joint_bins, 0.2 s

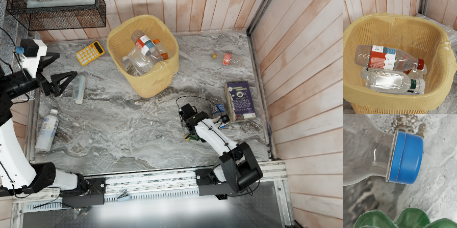R joints 26 85 44 -55 28 100, 208 -290 47, 10 -46 -88, -96 -29 5, 58. L joints 1 98 140 -78 49 25, 350 187 488, 56 -73 -39, -78 -62 6, 80. Camera 21 -95 1075, 26 -2 -97, -8 -100 0

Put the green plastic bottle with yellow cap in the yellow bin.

136 122 151 101 130 129 104 128 128 128 128 128 128 215
